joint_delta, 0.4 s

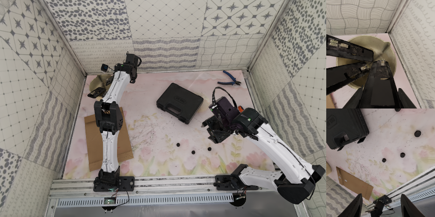R joints 41 66 78 -78 -4 96, 175 -141 242, 24 31 -92, -78 -51 -37, 55. L joints -11 132 128 -60 -51 -79, 539 334 184, 40 70 -58, 91 -29 28, 49. Camera -139 38 977, 51 2 -86, -1 -100 -2

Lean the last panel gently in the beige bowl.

R500500500500500500501 L485528439604440496475
